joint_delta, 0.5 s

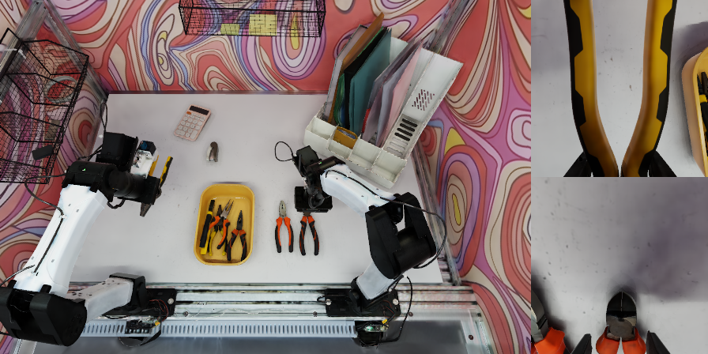R joints 26 95 60 -52 -2 27, 259 -169 40, 3 5 -100, -1 -100 -5, 38. L joints -8 69 66 -67 2 5, 254 262 175, 34 -9 -94, -22 -97 1, 40. Camera -110 -45 933, 47 0 -88, 0 -100 0

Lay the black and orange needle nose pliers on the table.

R767557743343594784501 L500500500500500500460
